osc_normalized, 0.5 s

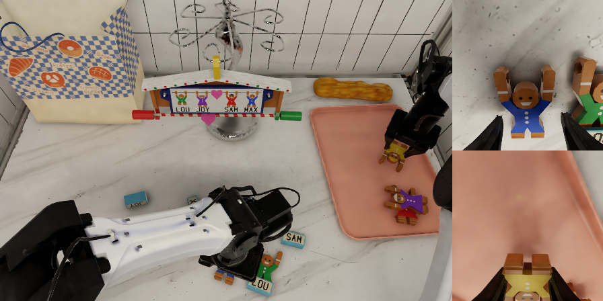R 456 -427 44, -1 1 -100, -55 -83 0, 44. L 186 -14 26, 1 -1 -100, -35 -94 1, 62. Camera 4 5 714, 56 -1 -83, -1 -100 1

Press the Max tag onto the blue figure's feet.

[-0.058, 0.034, 0.021, -0.002, 0.003, -0.578, 1.00, -0.004, 0.001, -0.003, -0.004, 0.003, 0.004, -0.31]
